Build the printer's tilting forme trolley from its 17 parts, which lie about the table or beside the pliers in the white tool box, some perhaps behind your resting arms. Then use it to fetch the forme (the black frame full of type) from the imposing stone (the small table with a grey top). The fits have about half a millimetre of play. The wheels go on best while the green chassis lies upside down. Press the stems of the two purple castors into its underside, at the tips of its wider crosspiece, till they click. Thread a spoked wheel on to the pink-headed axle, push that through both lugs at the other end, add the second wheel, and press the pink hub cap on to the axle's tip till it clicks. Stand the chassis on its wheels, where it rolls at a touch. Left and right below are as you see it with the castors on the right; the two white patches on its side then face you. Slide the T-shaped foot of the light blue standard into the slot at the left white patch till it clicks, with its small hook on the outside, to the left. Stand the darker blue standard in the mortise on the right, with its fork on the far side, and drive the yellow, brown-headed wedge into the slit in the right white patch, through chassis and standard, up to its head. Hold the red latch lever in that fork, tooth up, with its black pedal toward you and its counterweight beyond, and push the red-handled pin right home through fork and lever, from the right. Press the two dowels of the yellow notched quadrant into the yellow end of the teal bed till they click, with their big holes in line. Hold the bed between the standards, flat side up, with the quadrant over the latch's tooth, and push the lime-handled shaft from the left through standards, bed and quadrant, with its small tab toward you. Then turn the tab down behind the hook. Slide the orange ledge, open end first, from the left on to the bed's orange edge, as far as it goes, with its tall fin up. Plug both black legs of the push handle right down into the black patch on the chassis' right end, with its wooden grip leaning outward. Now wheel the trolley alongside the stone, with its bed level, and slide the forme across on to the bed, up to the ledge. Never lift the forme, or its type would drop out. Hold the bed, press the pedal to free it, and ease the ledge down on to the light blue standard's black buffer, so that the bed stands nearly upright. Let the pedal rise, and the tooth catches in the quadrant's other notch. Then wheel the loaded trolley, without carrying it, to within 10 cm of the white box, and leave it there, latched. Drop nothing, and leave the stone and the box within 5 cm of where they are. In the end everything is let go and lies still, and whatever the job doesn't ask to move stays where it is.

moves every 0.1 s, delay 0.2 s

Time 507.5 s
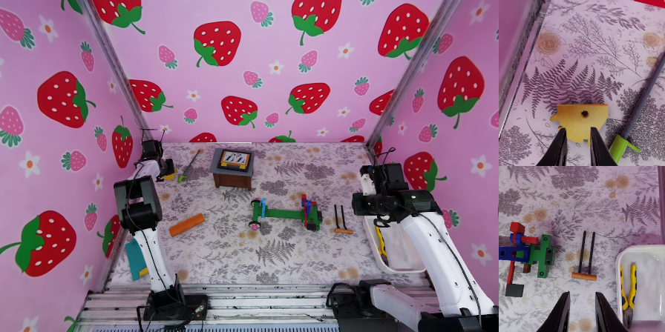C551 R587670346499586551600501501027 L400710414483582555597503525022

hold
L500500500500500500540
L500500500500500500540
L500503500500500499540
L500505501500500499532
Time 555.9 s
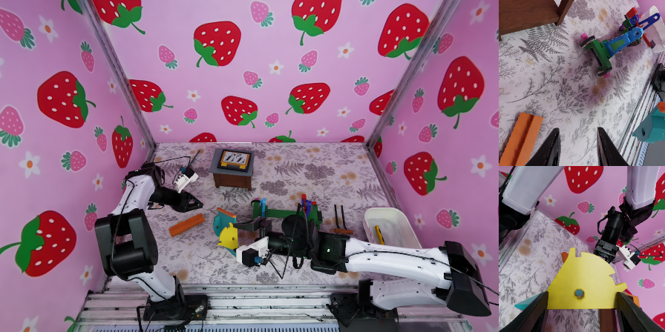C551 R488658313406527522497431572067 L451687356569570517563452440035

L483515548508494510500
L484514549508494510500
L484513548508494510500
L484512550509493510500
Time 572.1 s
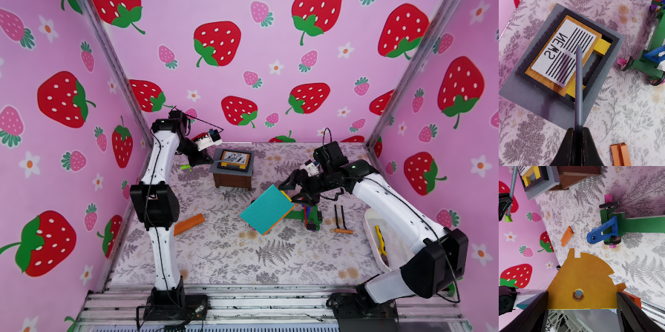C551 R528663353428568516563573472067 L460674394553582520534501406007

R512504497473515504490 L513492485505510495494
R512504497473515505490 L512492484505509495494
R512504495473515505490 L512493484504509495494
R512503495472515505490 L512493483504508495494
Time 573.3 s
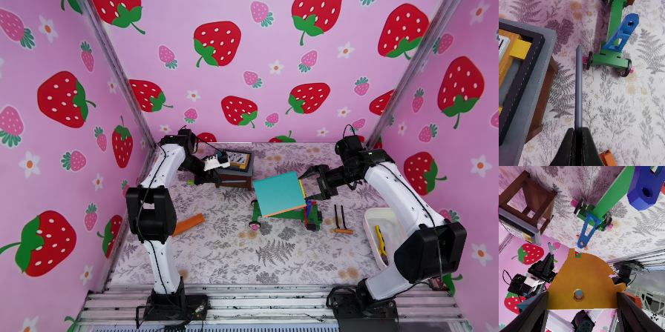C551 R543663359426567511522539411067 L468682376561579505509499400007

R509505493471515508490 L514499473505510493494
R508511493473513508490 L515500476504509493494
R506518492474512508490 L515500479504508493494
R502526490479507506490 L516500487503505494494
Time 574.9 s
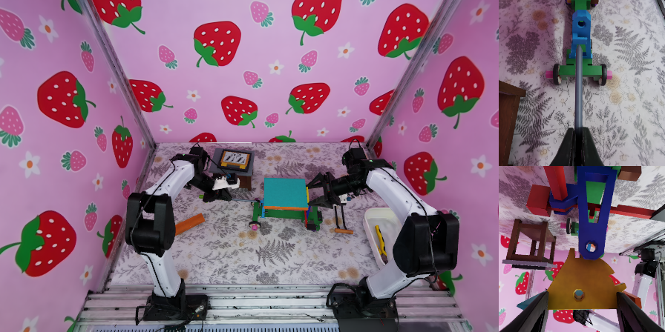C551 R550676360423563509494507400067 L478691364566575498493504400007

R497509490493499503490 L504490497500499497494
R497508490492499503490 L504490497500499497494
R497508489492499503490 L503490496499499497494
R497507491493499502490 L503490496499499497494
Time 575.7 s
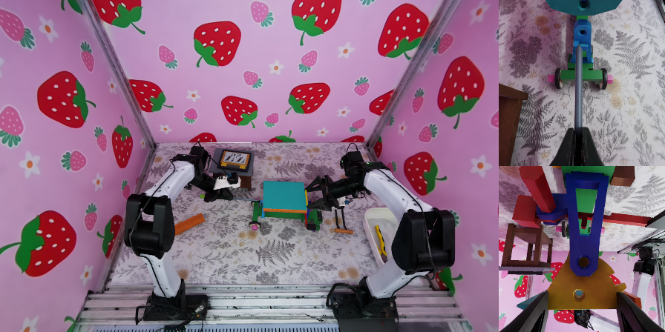C551 R549679359421561505495501400067 L480689363568574500494505400007

L500501498
R500498501
R500498502
R500498502
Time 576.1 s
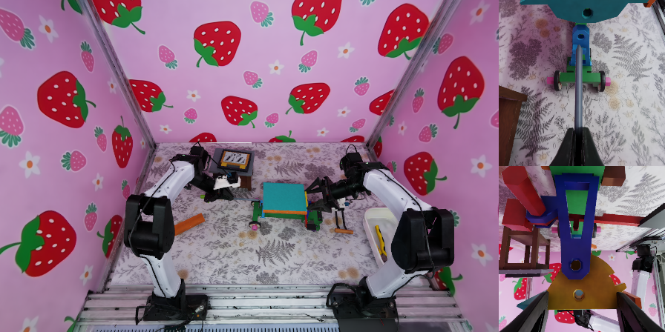C551 R549680358421561503495499400067 L480689363568573499494504400007

R500498502
R500498502
R500498502
R500499502
hold
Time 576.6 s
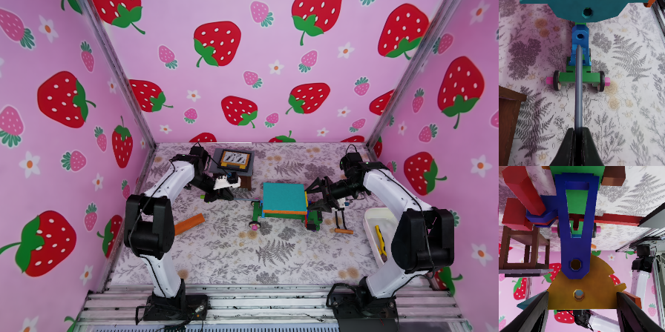C551 R549679358421561504495499400067 L480689363568573499494504400007

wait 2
R503502501500501499490
R505503501499502499490
R506504501498503498490
R507505500498503498490
R505505499498503498490
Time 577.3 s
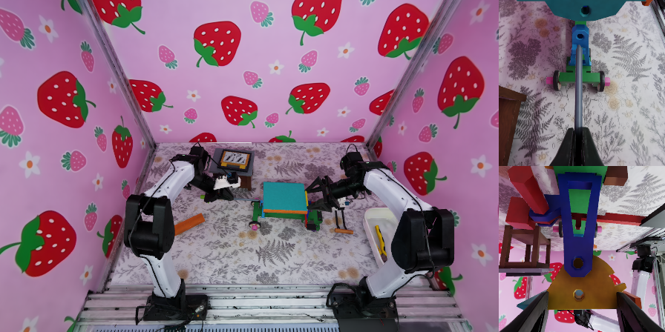C551 R549679358421561504495500400067 L480689363568573499494504400007

R504505499498502498490
R503505498498502498490
R503505498498502498490
R503505498498502498490
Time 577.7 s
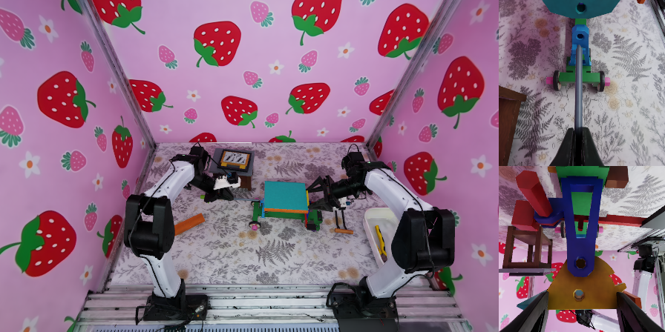C551 R550679359421561505494500400067 L480689363568573499494504400007

R503505498498502498490
R503505498
R503505498
R502503499
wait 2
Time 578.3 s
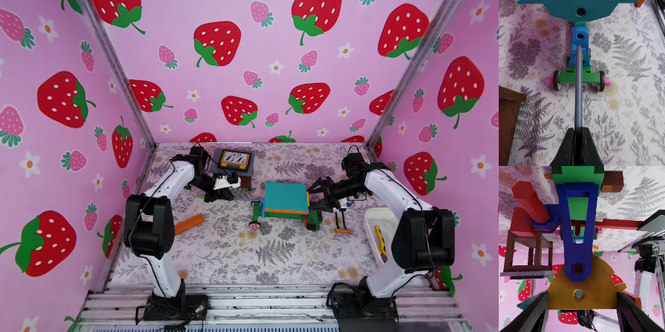C551 R551681358422562505492498400067 L480689363568573499494504400007

hold
hold
hold
hold
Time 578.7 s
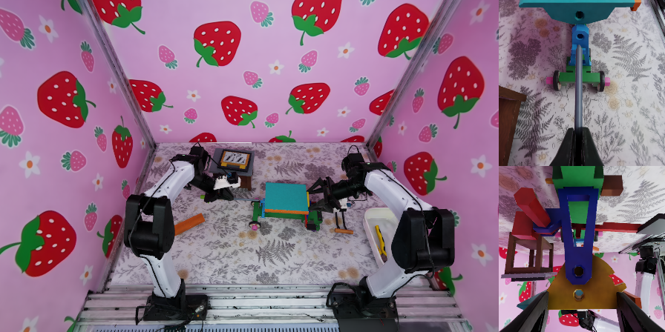C551 R551681359422563505492498400067 L480689363568573499494504400007

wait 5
R501501499
R502502499498500500490
R502503499
R502505499
R501506499
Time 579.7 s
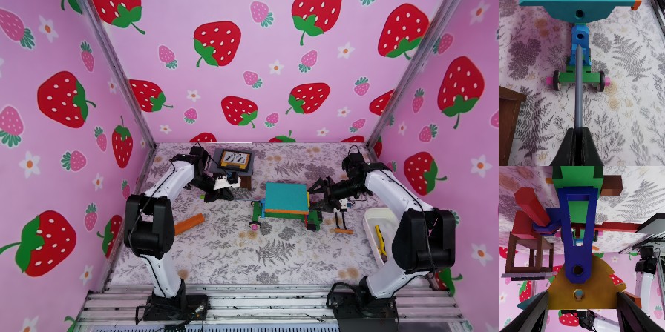C551 R551681358422563505491498400067 L480689363568573499494504400007

R501508498
R500509500
R498510501
R498508503
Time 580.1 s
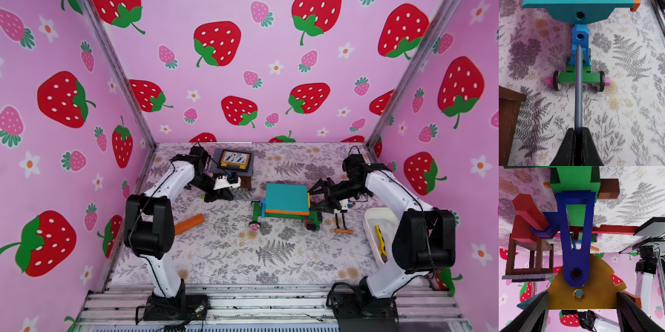C551 R551682358422563505491497400067 L480689363568573499494504400007

R498506503
R499505503
R499505502
R499505502
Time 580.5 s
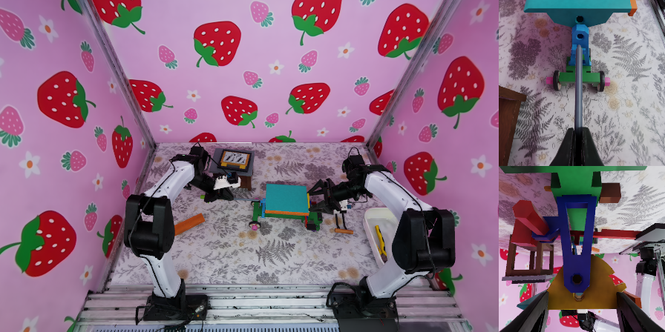C551 R551683358422563505491498400067 L480689363568573499494504400007

R499505501
R499505501
R499505501
R499504501
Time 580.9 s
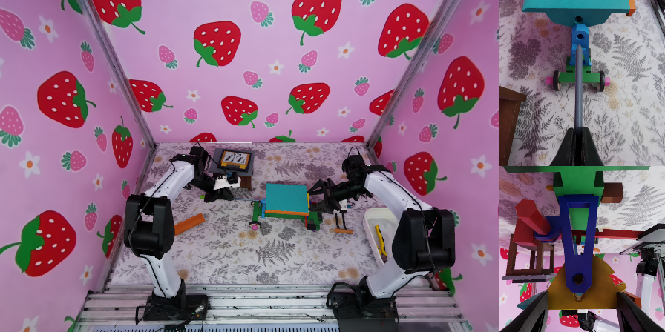C551 R551683358422563506491498400067 L480689363568573499494504400007

hold
hold
hold
hold
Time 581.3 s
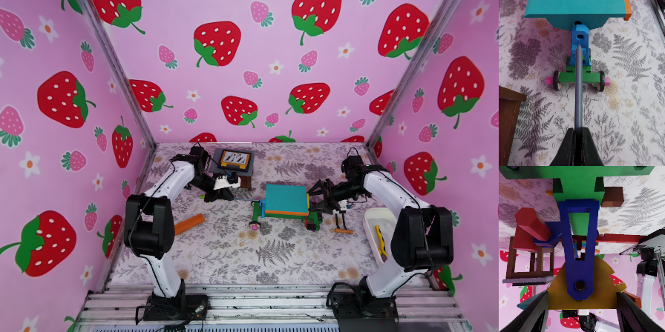C551 R551684359422563505491497400067 L480689363568573499494504400007

R500501498501499500490
R500503497
R500505497
R500506498
R500503500
R500502501
R499501500
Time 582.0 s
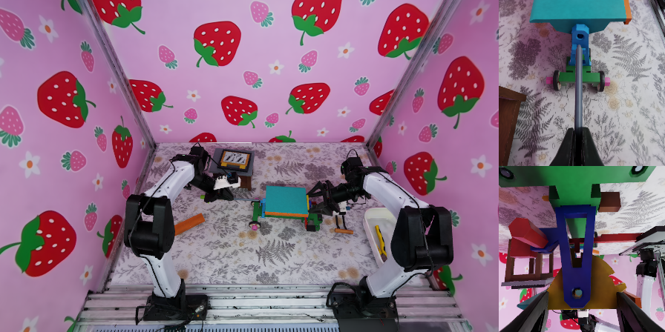C551 R551686358422563504491496400067 L480689363568573498494503400007

R500501500
hold
hold
hold
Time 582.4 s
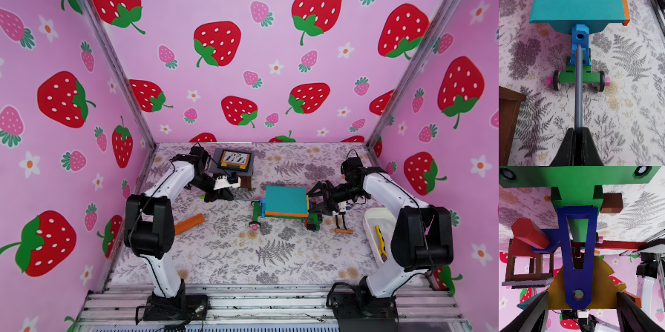C551 R551686358422563505491497400067 L480689363568573498494503400007

hold
R500501500 L502500500
R500502500501498501490 L505499499
L507499499
L508500498
L507499499
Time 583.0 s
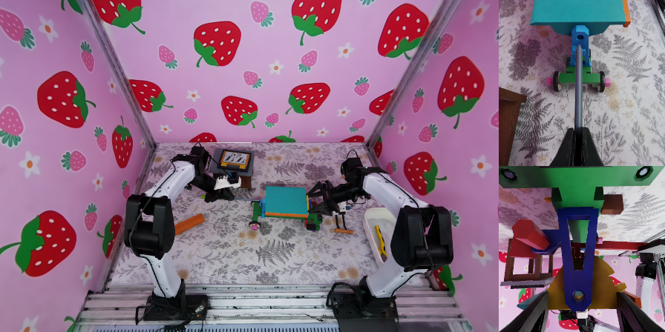C551 R551687358422563505492497400067 L481689363568573498494504400007

R500498500 L506499500
L506497500
R499498500 L506497500
R499498500 L507497500
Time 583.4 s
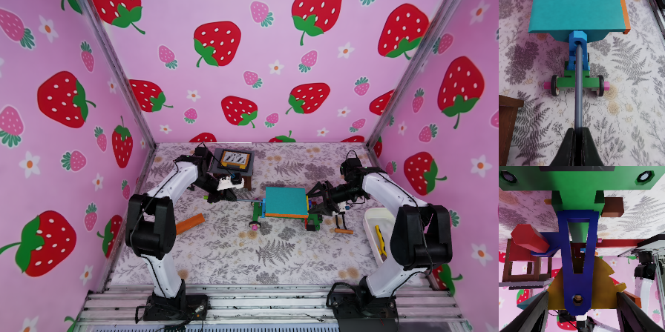C551 R551687358422563504493498400067 L483689362568573498493503400007

R499498500 L507497500
L508497499
R499498500 L509497499
R498498500 L510498499
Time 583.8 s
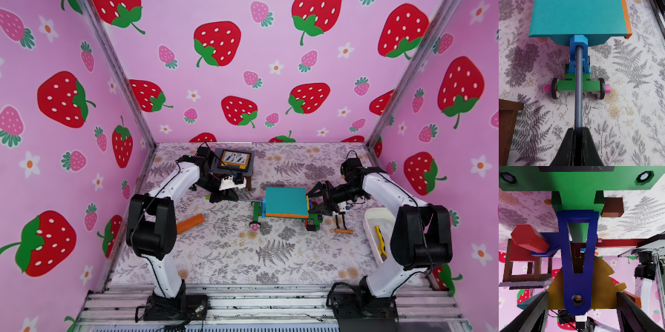C551 R552687358422563504493498400067 L485689362568573498494503400007

R498498500 L511498498
R498498500 L508498499
R499498500 L503498500
L500498500
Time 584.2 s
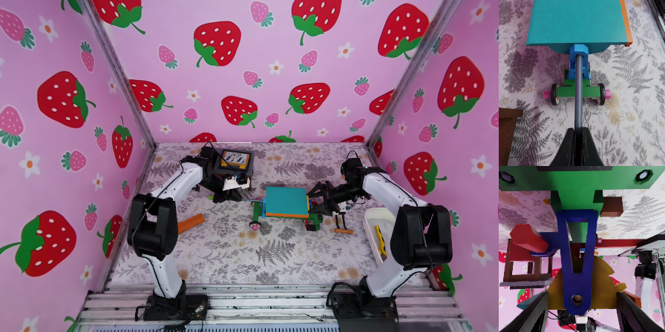C551 R552687358422563504493498400067 L488689362569573498493503400007

hold
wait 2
L499498500
hold
hold
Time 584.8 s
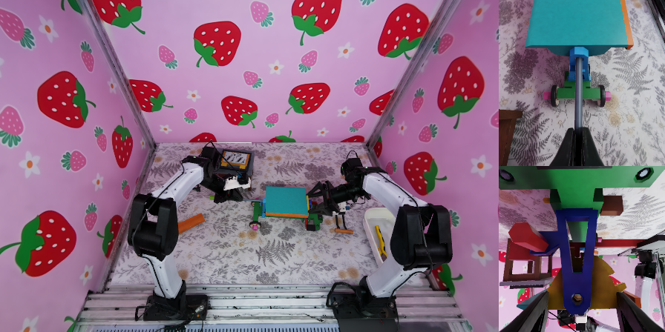C551 R552687358422562504493498400067 L489689362569573498494503400007

hold
hold
hold
hold
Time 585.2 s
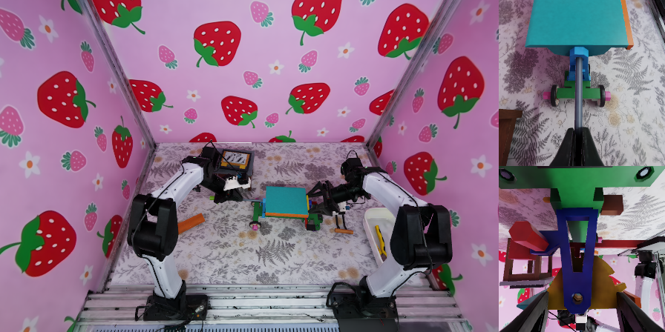C551 R552687358422562504493498400067 L489689362568573498494503400007

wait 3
L507499499501501500494
L514499499
L520499499
L523500498
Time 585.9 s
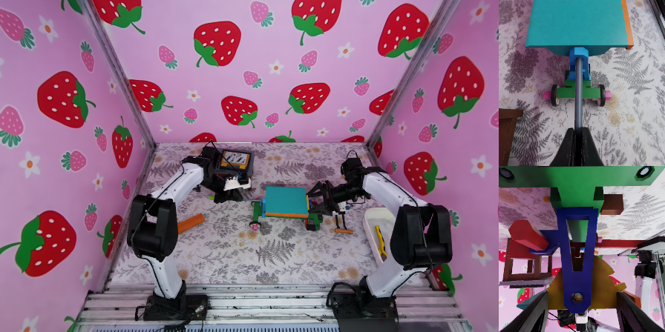C551 R552687358422562504493498400067 L489689362568574498494504400007

L522500498
L522500498
L516500499
L515500499
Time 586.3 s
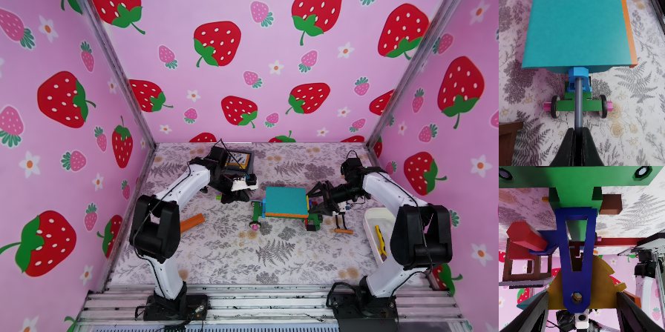C551 R552687358422562504493497400067 L496689361567574499493505400007

L515500499
L516500499
L513500499
L512500500
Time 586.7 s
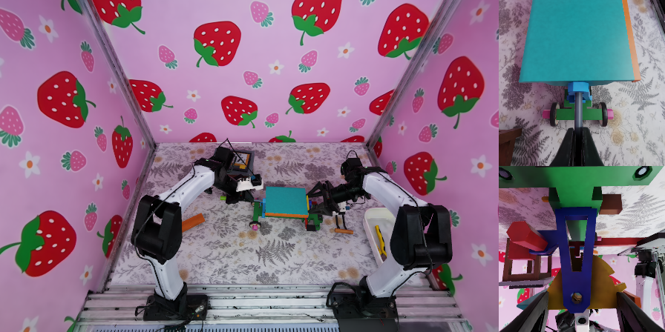C551 R552687358422562504493497400067 L499689361567575500494505400007

L512500500
L514500499498501498494
L515500499498501498494
L515500499498501497494
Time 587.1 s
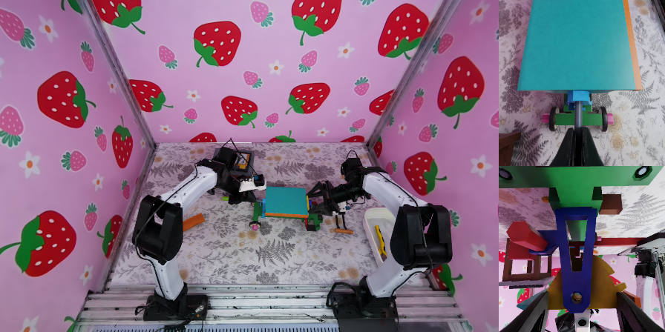C551 R552687358422562504493497400067 L501689361566575500494505400007

L512500499498501497494
L510500499498502497494
L508500499498502497494
L508500499498502497494
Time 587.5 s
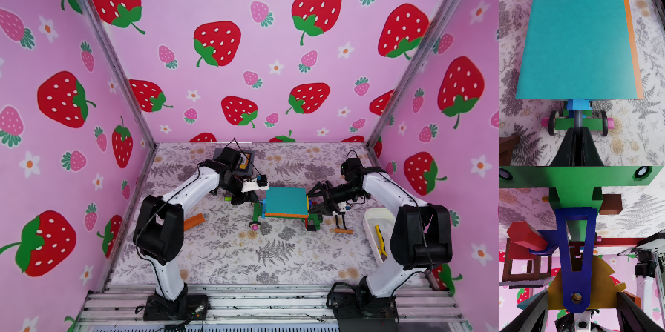C551 R552687358422562504493497400067 L503689360566575501495505400007

L508500500498502497494
L508500499498502497494
L508500499498502497494
L506500499498502497494
L504499499
hold
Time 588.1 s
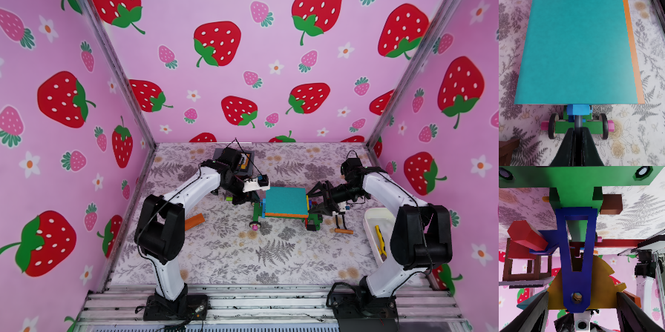C551 R552687358422562504493497400067 L505689360567574500494505400007

hold
hold
hold
L499499501500500500518
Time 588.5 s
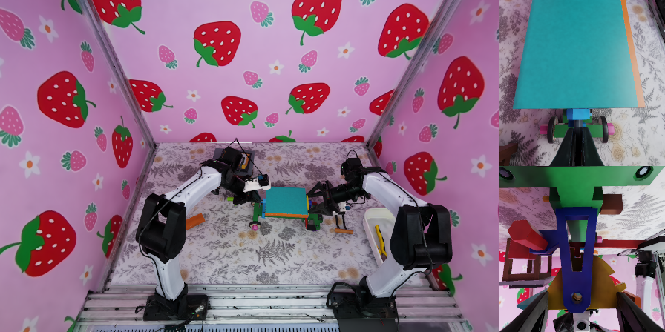C551 R551687358422562504493497400067 L506689360568573498494504400007

L499499503500500500518
L490500504501500500514
L480502504
L481503502
L476504502
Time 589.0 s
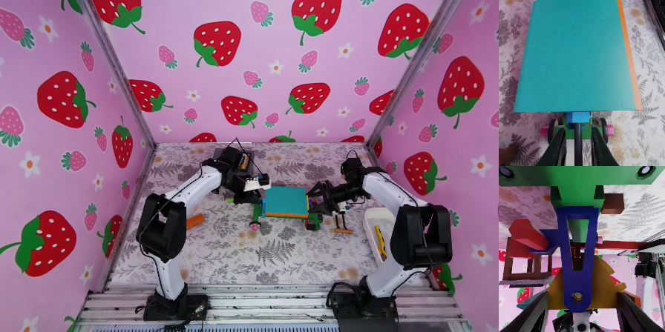C551 R551686358422562504493498400067 L506688361569572498493504400024

L477504500
L477504499
L481504498
L483504496
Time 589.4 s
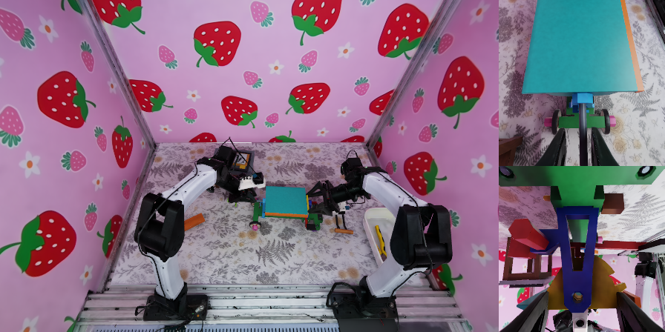C551 R551686358422562504493498400067 L501688362569572498493504400024

L485503495
L483503496
L482502497
L482502497
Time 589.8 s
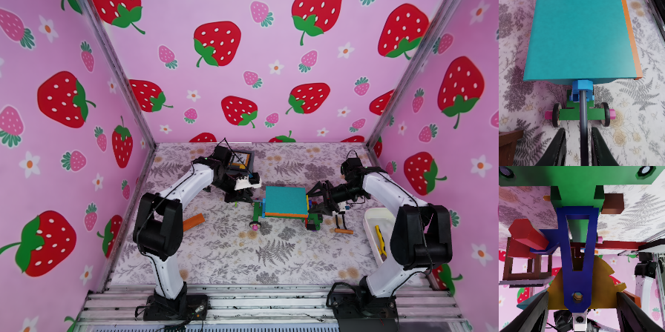C551 R551686358422562504493498400067 L498689362569572498492504400024

L484502496
L487502495
L489502495
L491501495
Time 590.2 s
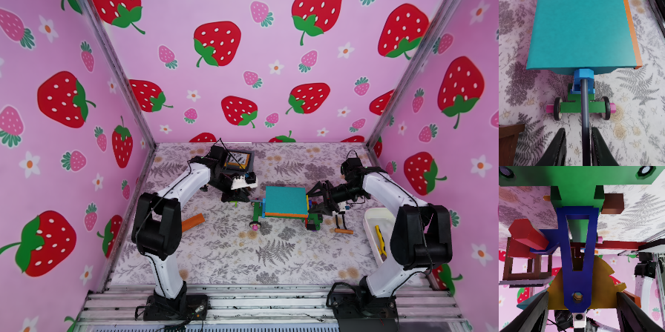C551 R551686358422562504493498400067 L495689363569572498493504400024

L491500496
L491501496
L491501496
L493500497
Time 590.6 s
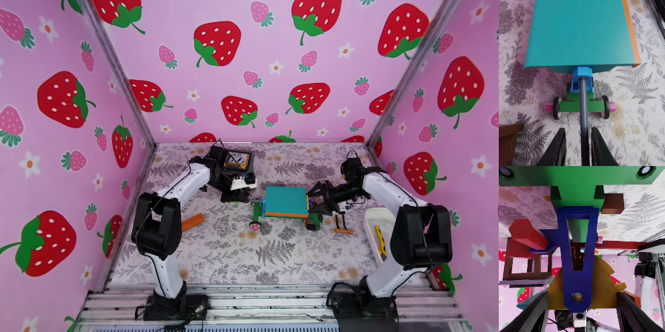C551 R551686358422562504493498400067 L495689363569572498492504400024

L496498498
L498498500
L498500500
L498502501
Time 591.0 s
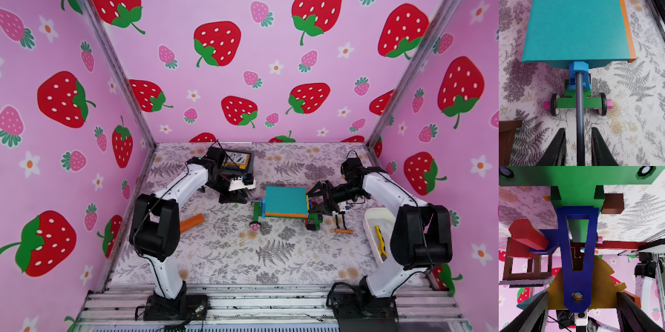C551 R551686358422562504493498400067 L493689362569572498493504400024

L498502501
L498502501
L499502501
hold
L500502500499500501495
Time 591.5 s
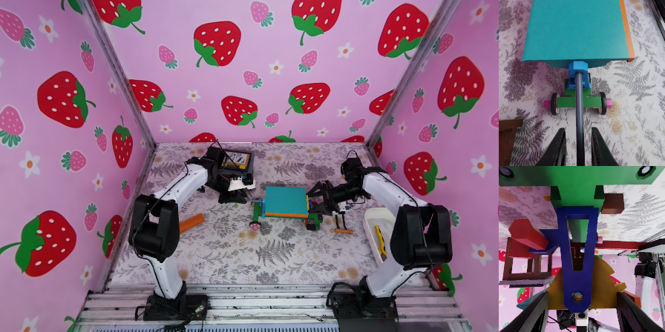C551 R551686358422562504493498400067 L493689362569573498493505400024

L500501500499499500495
L500501500499499500495
L501501501499500500495
L501501501499500500495
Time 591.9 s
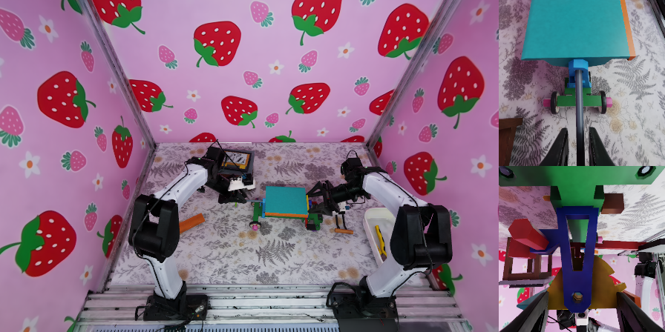C551 R551686358422562504493498400067 L492689362568573498493504400019

L501501501500500500495
L501501501500500500495
L501501501500500500495
L501501501500500500495
